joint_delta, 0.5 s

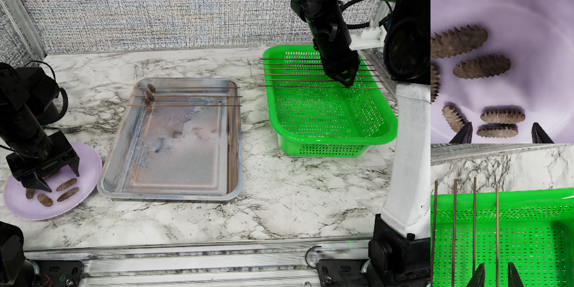R joints 9 120 105 -78 33 105, 399 -332 131, 3 -55 -84, -99 8 -9, 19. L joints -2 78 41 -54 0 -43, 193 298 35, -1 0 -100, 65 -76 0, 54. Camera -124 -39 500, 66 2 -75, 0 -100 -2

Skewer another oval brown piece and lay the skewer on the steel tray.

R495531513495493488499 L489508481525502489499
